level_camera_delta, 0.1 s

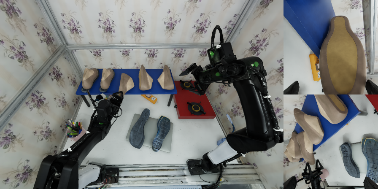R 230 396 417, -43 76 49, 59 64 -49, 94. L -138 567 449, 24 22 94, 35 -93 13, 94. Camera 789, 1 76 65, 100 -1 0

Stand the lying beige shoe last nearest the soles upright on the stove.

R500500500500500500501 L502487513508499482499
